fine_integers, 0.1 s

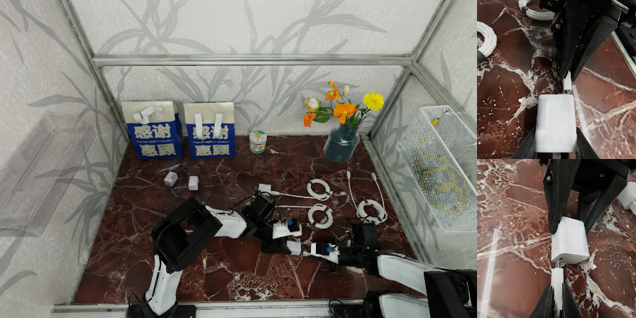R 180 -164 21, 24 79 -57, 97 -15 21, 11. L 207 -86 22, -21 -78 -59, -98 13 18, 35. Camera -111 84 875, 63 -1 -77, 0 -100 1
18026,-16391,2082,-17621,-16908,-11237,1119,20655,-8643,2240,15723,-16427,5893,3486

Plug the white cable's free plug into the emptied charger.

18305,-16313,2284,-17636,-16903,-11428,0,20659,-8642,2251,15739,-16426,5868,0
